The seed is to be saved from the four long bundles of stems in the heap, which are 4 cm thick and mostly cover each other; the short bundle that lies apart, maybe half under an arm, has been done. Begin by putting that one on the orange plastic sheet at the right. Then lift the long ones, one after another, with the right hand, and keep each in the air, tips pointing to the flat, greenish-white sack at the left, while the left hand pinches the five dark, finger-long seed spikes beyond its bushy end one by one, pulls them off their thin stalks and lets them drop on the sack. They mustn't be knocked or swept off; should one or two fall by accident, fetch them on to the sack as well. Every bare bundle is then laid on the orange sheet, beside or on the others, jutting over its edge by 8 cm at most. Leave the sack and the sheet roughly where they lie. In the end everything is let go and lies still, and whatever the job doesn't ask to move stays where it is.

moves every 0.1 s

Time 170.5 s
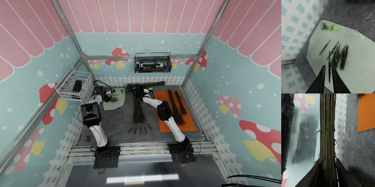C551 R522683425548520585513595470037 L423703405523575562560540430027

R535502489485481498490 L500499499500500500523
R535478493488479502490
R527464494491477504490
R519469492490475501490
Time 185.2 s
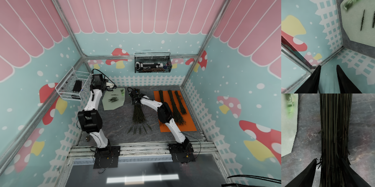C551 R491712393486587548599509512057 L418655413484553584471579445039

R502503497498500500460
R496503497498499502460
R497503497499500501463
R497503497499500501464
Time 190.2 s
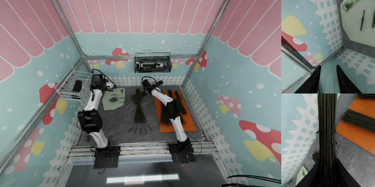C551 R530690419517573567556549433036 L418655413484553584471578445039

R506504525517522511490
R502503523518521510490
R499502521519520510490
R494499518520519509490
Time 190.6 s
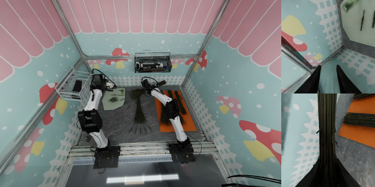C551 R531687424525562575535566434036 L418655413484553584471578445039

R488494515522517510490
R483491512524516509490
R482487510525516509490
R483488508524515508490 L508498504498500500500
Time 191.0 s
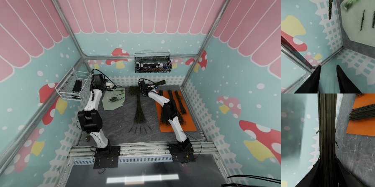C551 R525681426530547583522581446036 L418655413484553583471578445039

R485491507522514507490 L515496506497500499500
R488491508520512506490 L517493508497500499500
R494493508515510505490 L514496509
R499496508511508503490 L510505509495499499500
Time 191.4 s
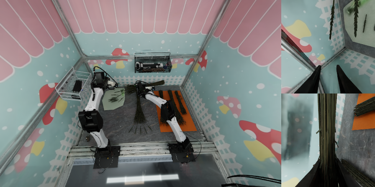C551 R521678426534537586515589456036 L423650413486552584470579446039

R502500508507506502490 L506511508494498498500
R502504507505504502490 L507510509494498498500
R500507507504503501490 L508508508495498498500
R500509507503503501490 L509506508496498498500
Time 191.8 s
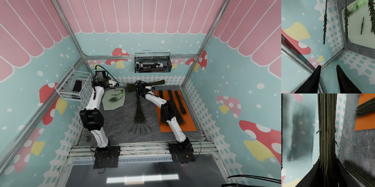C551 R521676426537533587512591461036 L425651414486556582470576443039

R500509506 L509505508496498499500
R501506504 L508506508496498499500
R501500502 L505507507497498499500
R501495501 L501509506497498499500
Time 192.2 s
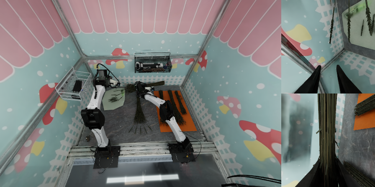C551 R521680427538532587512591461036 L428650415487557581470576442039

R500495500 L499510505498498499500
R500497500 L499509506498498499500
R501498500 L500508507
R501498500 L499508507
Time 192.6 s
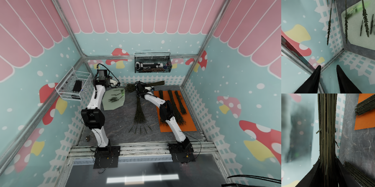C551 R521679427538532587512592462036 L428650416486558580470575441039

L500507506
L500504503
hold
L501497500
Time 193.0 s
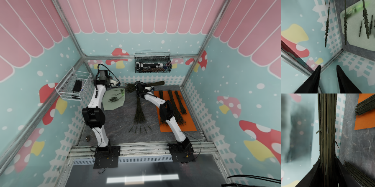C551 R521679427538532587512592462036 L427652417485559579472574439039

L501497500
hold
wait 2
L506507512499500499500
L511515524497500499500
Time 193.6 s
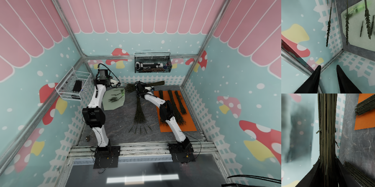C551 R521679427538532587512592462036 L428652417485559580472575440039

L510515522
L511525522495500499500
L510527522493500499500
L506517518496499500500
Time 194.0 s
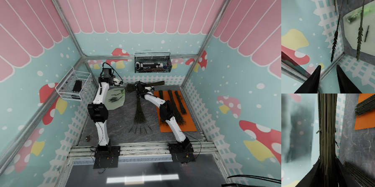C551 R521679427538532587512592462036 L433657427487561578472574438039

L516521511497499500500
L524528502496499500500
L525525501
L522520500499500500495
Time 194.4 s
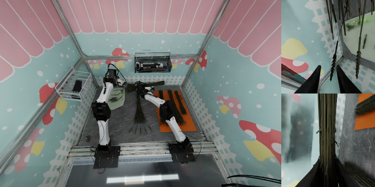C551 R521679427538532587512592462036 L441663429488564576471571436038

L515514499501499500495
L506509498501498500486
L502499498502498500489
L499490499504498500472
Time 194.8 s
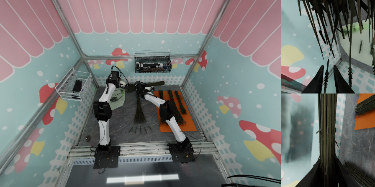C551 R521679427538532587512591461036 L444669428487565574471569434016

L498489499504499500477
L498490499503499500492
L499490499503499499500
L499490499503499499500
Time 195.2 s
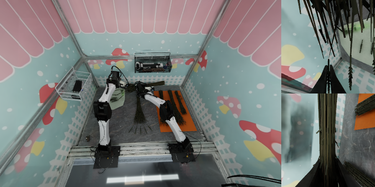C551 R521679427538532587512592461036 L444669428486565575471570434006

L499491499503499499500
L485486497
L471483495
R500502499 L474486496
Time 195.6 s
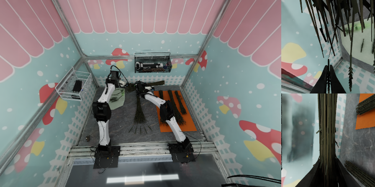C551 R520677427537531587511592462036 L442666428487563576472572436006

R500505499 L464487494500499499496
R501505500 L465492493
R501503500 L476498494497502499496
R500503500 L483507491493501496496
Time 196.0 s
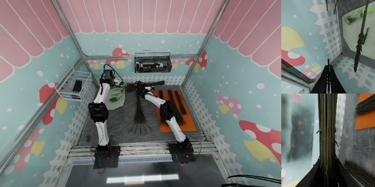C551 R520678427538532587511592462036 L431662427484562577477573436006

R500502500 L489513489490499492496
R500502500 L492515488490498490496
R500502500 L494515491491498492496
L494522492490498492496
